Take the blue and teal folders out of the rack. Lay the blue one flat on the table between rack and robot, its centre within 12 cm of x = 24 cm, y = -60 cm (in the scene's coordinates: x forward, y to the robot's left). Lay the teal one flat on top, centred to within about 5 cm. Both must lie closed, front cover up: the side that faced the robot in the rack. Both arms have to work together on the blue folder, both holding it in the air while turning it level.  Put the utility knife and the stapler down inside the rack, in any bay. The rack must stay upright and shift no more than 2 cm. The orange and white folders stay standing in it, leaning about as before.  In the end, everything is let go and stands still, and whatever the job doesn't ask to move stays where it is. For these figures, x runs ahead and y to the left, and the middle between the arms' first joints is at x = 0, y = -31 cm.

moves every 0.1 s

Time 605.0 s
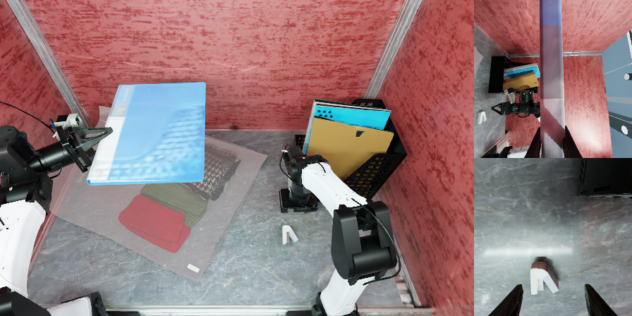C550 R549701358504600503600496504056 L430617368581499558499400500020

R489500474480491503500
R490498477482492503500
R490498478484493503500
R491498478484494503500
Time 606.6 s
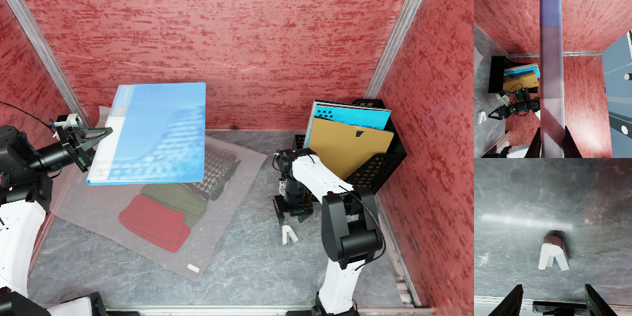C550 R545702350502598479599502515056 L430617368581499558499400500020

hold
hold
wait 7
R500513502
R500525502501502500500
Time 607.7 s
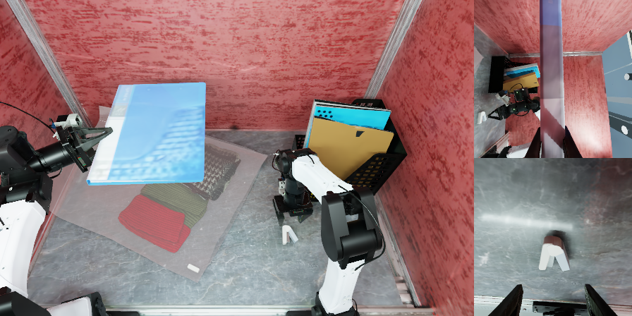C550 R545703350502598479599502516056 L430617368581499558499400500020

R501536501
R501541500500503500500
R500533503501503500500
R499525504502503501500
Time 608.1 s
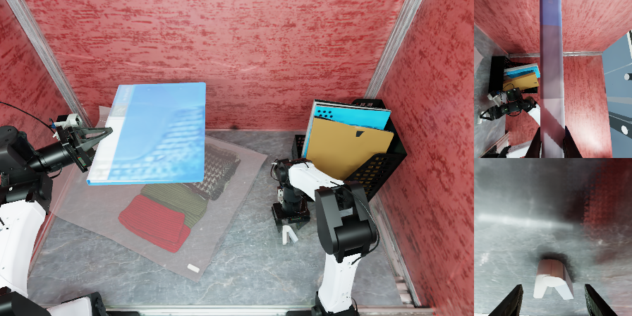C550 R545714350502597477599501514056 L430617368581499558499400500020

R499518504503502501500
R500516501
R500512499
R500509498
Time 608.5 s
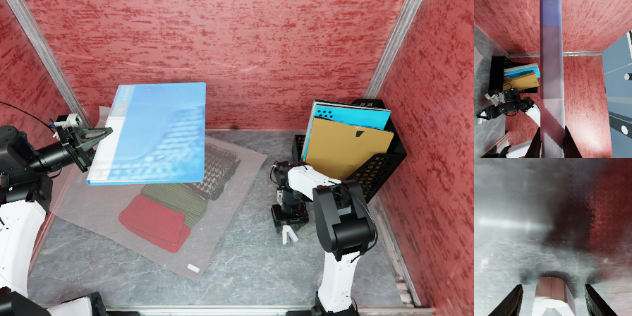C550 R545717351502598479599501514056 L430617368581499558499400500020

R501505498
R501503497
R501503496499502500460
R501503496498502500460
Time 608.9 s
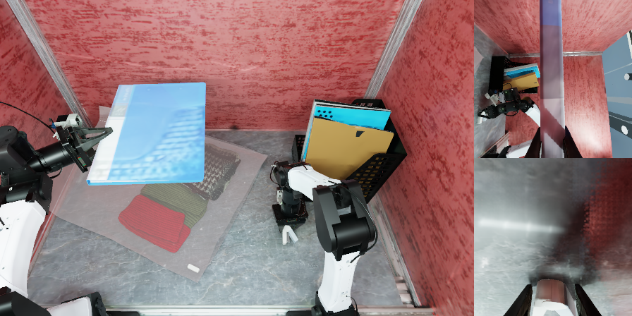C550 R545717351501598480599501514034 L430617368581499558499400500020

R501503496498502500463
R501503496499501500471
R501503496499501500471
R501503496499501500471
R501503496
R501503496
R503485504507502500490
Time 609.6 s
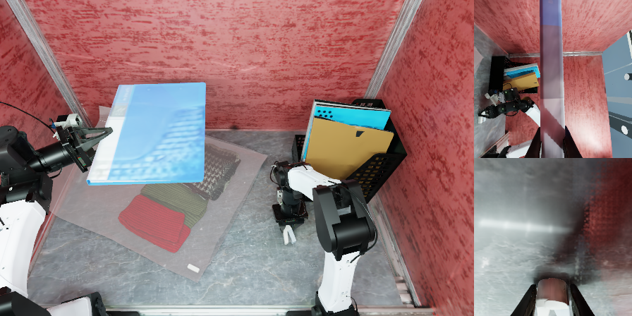C550 R545718351501598480599501513029 L430617368581499558499400500020

R506467512514503499490
R510452521522504499490
R513441530528504498490
R520440534530505497490
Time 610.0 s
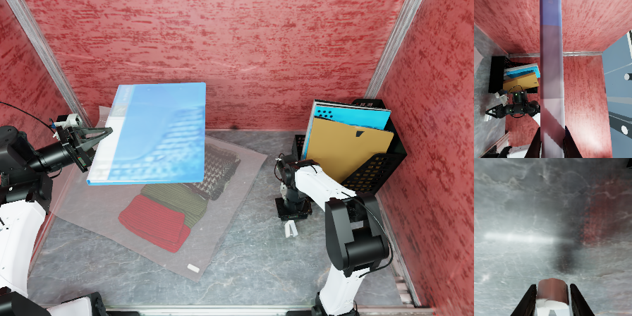C550 R545708354500600494599501511029 L430617368581499558499400500020

R525444537530506496490
R528447540530506496490
R529447543531506496490
R530447547533505496490
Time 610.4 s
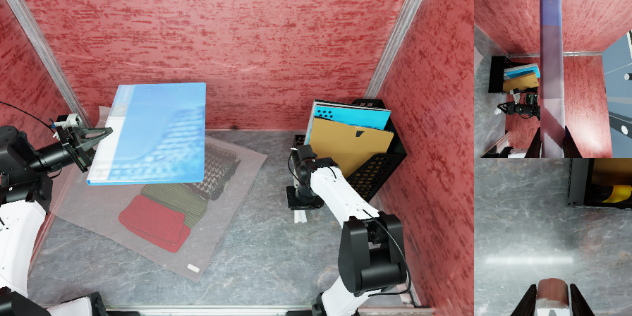C550 R553695362502598519600498502029 L430617368581499558499400500020

R531446550534505496490
R531449551534505496490
R531451551534505495490
R524459542528503495490
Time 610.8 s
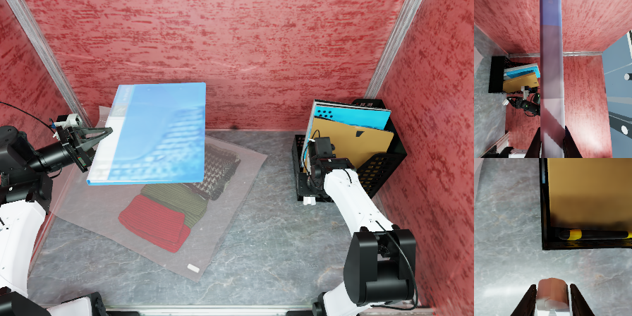C550 R561687372505592539600497495029 L430617368581499558499400500020

R523463540527503495490
R522465538526503495490
R523466538525504496490
R518466531522503496490
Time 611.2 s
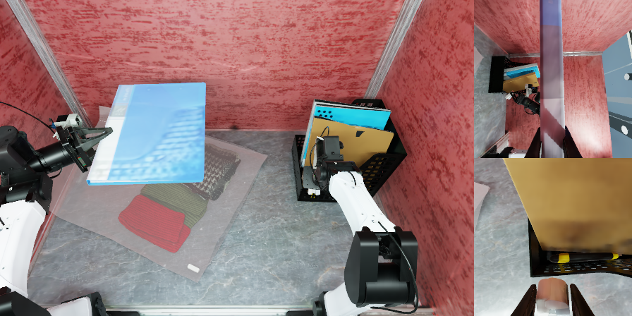C550 R566684381508584554599497490029 L430617368581499558499400500020

R516467530521503496490
R515470527519502495490
R515472526519503495490
R515472525518503495490
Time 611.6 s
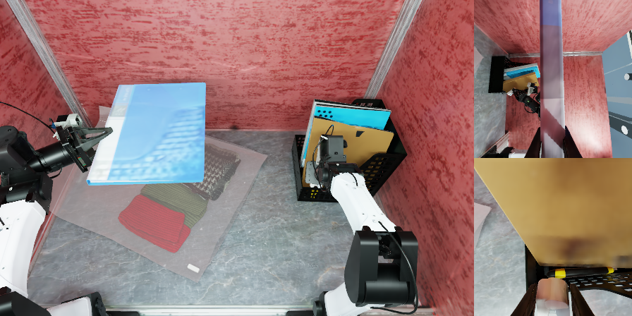C550 R569682385509578562599498488029 L430617368581499558499400500020

R514474523516503496490
R514473522516503496490
R514475521515503496490
R513477520514503496490
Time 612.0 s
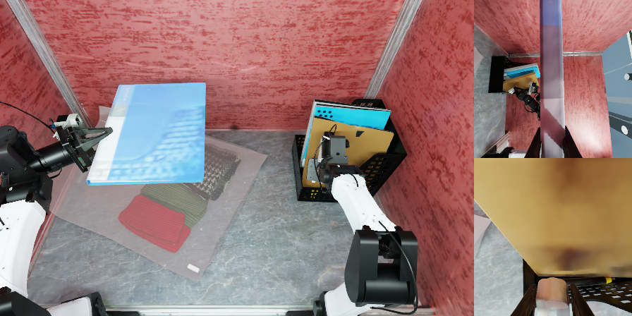C550 R570680388510573567599498487029 L430617368581499558499400500020

R513478519513503496490
R511479516512502496490
R510479514510502496490
R509480512509502496490
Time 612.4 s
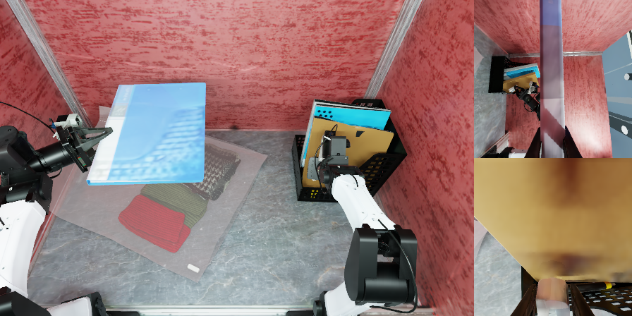C550 R571680390511572569599498486029 L430617368581499558499400500020

R509479512509502496490
R509479512509502496490
R509479512509502496490
R508480510509501497490
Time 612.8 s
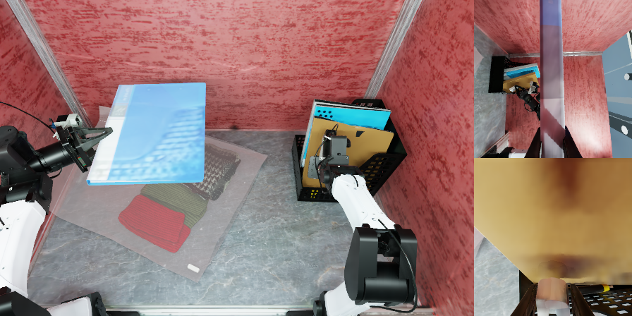C550 R572680391512570570599497485029 L430617368581499558499400500020

R506483508507501498490
R503486506505500498490
R500489503503500499490
R499491502
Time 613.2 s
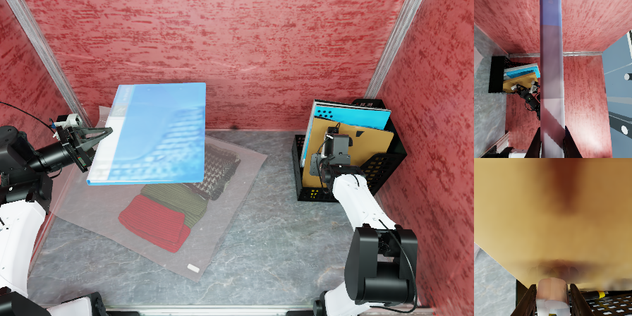C550 R574677393515567573599496484029 L430617368581499558499400500020

R499493501
R498496500
R498497499
R498498499
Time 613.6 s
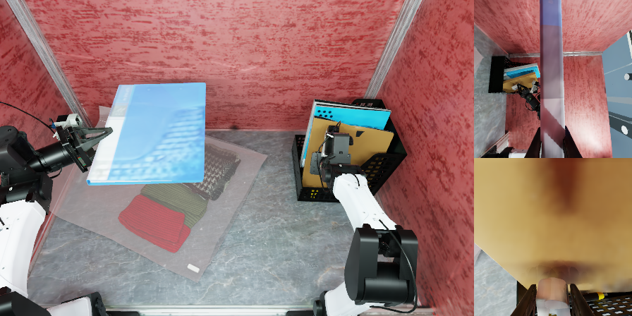C550 R574676393515566574599496484029 L430617368581499558499400500020

R499498499
hold
hold
R499502499
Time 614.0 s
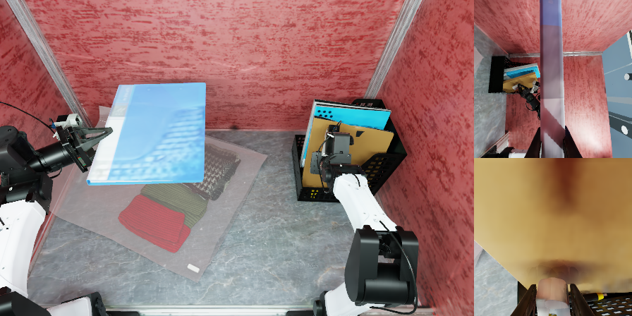C550 R574675393515565574599496484029 L430617368581499558499400500020

R500502499
R500502499
R500502499
R499502499
R499502499
R499513497500499500490
R500525495
R500538494
R499544495
R499540499
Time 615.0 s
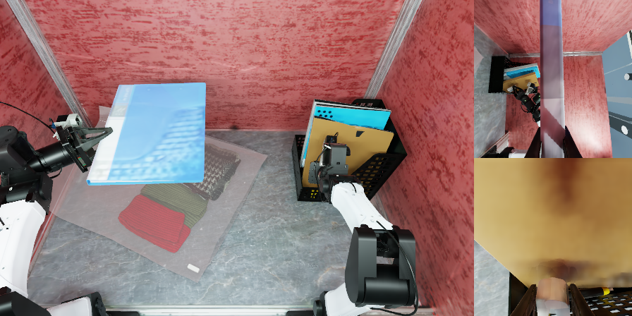C550 R574685390515567573599496484029 L430617368581499558499400500020

R499537502503499500490
R499532503 L510510495500500501490
R498528502 L520521489500501503490
R499521502 L524527486500501504490
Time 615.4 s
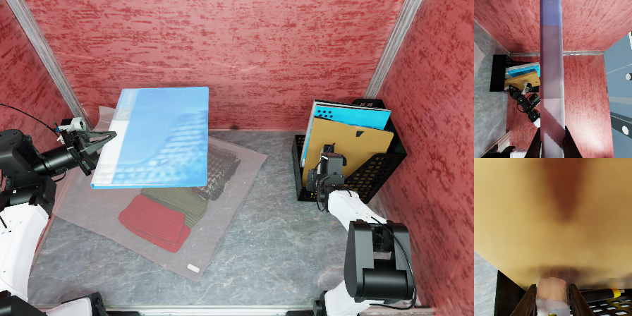C550 R574692390515565574599496484029 L433621366582500557500400501020

R499516502 L528529484500501505490
R499514501 L527528485501499505490
R499514500 L525528488502498505490
R499515499498499500516 L525529488502498505490
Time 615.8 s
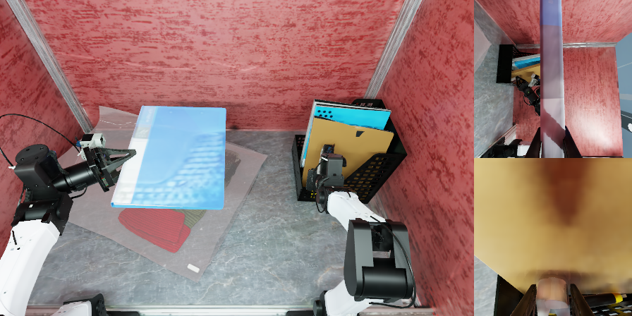C550 R574692391515563576599496484029 L443630360584504554503400502020

R499516498498499500516 L524529489503498506490
R499516498497499500514 L523526489503498506490
R498507491497499500500 L524526488504498506490
R497494486 L525525488504498505490
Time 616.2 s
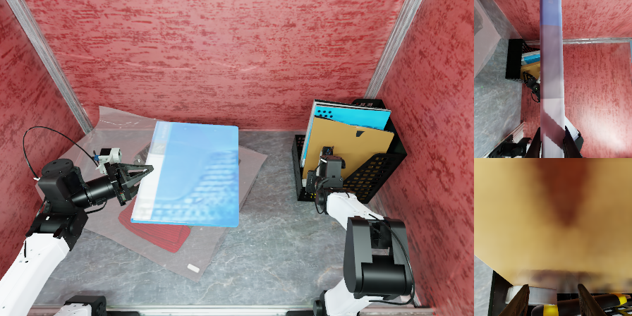C550 R574695390515564575599496484044 L452641356584510554509400505020

R496484484 L523523489505498505490
R495475481 L523521489506498505490
R494474479 L523518490508498505490
R494479479497499501500 L522514491509498504490
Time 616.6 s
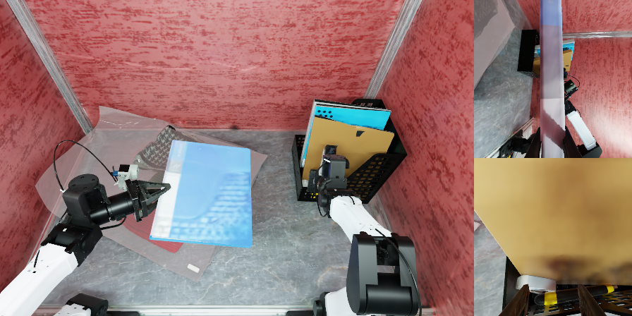C550 R573687386515562577599496485044 L461653350584518552515402509020

R495476482501501500500 L523512491510498503490
R495470486505503498500 L524511492511498502490
R496467489508504498500 L522505493512498501490
R498465490511506497500 L523504493513498500490
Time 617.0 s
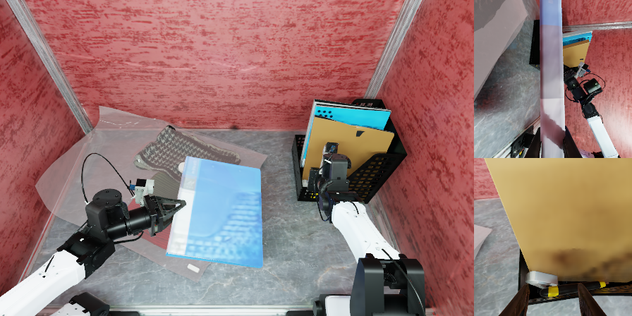C550 R571678383516557581599495484044 L469664345583524550522403510020

R501466489512508497500 L524503495513498500490
R501471490512508497500 L523502497513498499490
R501467492515508498500 L525504497512498499490
R502463493517509498500 L526504496512497498490
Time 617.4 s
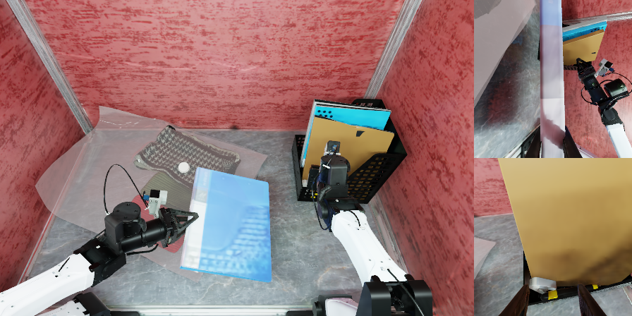C550 R570669381522546586598494479044 L477673340582529549529405509020

R502464494516508498500 L524499497512498497490
R502461494518508498500 L525498497512498496490
R503462494517508498500 L524496499512497495490
R503464493516508498500 L525494499512497494490
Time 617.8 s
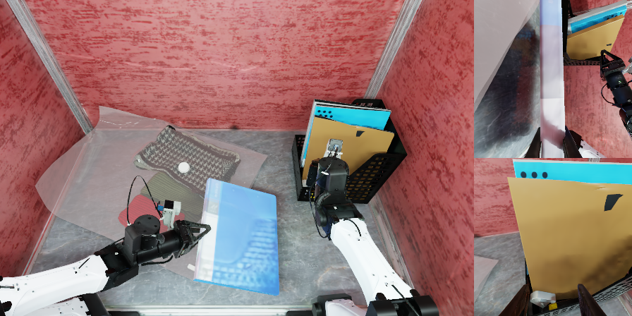C550 R570660380527532591596494473044 L484683336581534548535407507020

R503472495513507499500 L517486502511498492490
R504475495511506500500 L515482503510497491490
R503479495510505500500 L514480503510497490490
R502479494510504500500 L516482502510498491490
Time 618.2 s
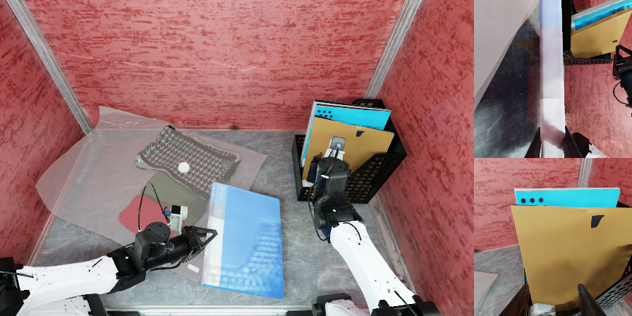C550 R570654379531523592595496469044 L488686335580534549537407505020

R501479494509504500500 L514484500508499491490
R502481495508503500500 L512484501507499491490
R502483495507503500500 L511482502507498491490
R501484495506503499500 L511482502507499491490
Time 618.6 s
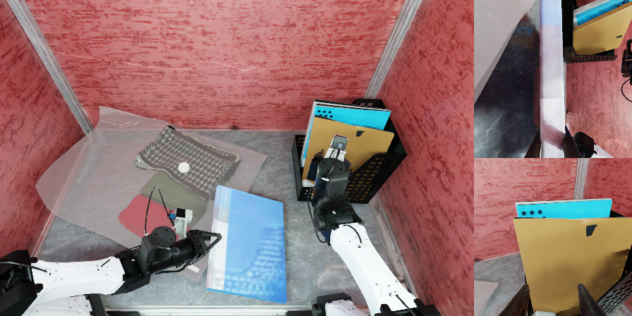C550 R570650379533517593594497467044 L491689333580535549538408504020

R501484495506503499500 L511482501507499491490
R501485495506503499500 L511482501507499491490
R501487495505502500500 L510480502506499491490
R501490496504502500500 L508478503506499491490
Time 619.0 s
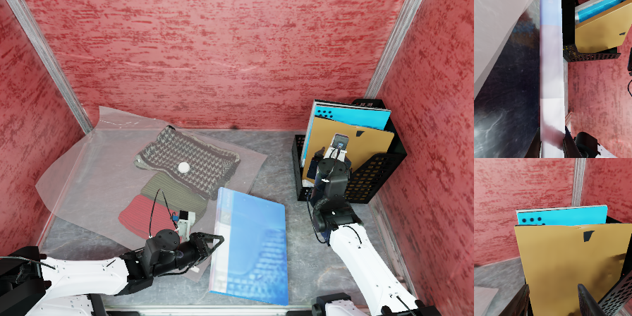C550 R570647379535513593594498465044 L492690332580535549539408503020

R501492496503501500500 L506477504506499490490
R501494496 L506477504506499490490
R500495496 L506477504506499490490
R500495496 L506478503506499491490
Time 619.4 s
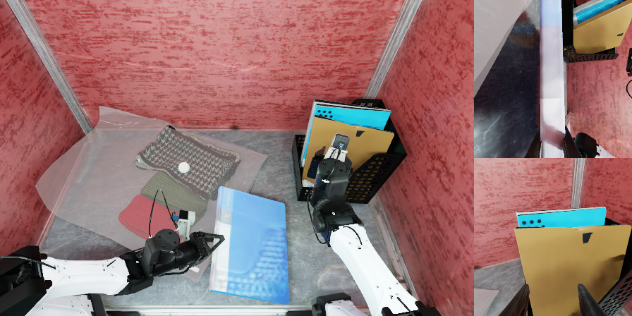C550 R570646378535512593594499465044 L493689333580534550538407502020

R500496497 L505479503505499491490
R501498498 L505482502504500492490
L503486502503500494490
L502490501503500496490
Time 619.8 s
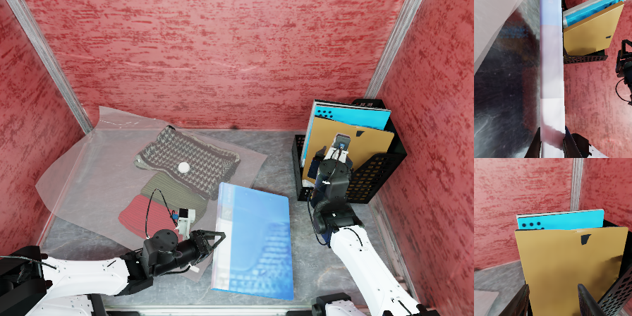C550 R570645378535511593594499465044 L494686333582527551532405499020

L501494501
L500497500
hold
hold
